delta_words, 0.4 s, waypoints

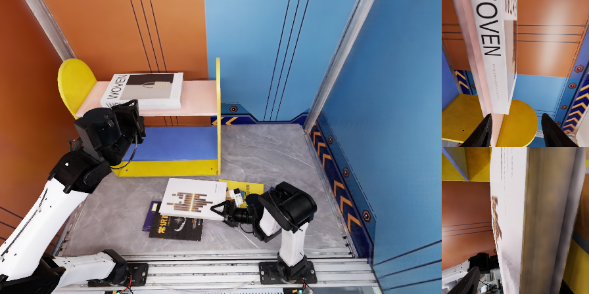R -21 832 342, -93 28 23, 28 96 -5, 70. L -248 394 471, 4 14 99, -2 -99 14, 54. Camera 873, 0 77 64, 100 0 0

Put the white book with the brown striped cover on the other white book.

R left 1 up 21 away 5 tipnear 1 cw 1 close 22 L right 3 down 65 near 38 tipnear 8 cw 4 tipleft 15 open 1
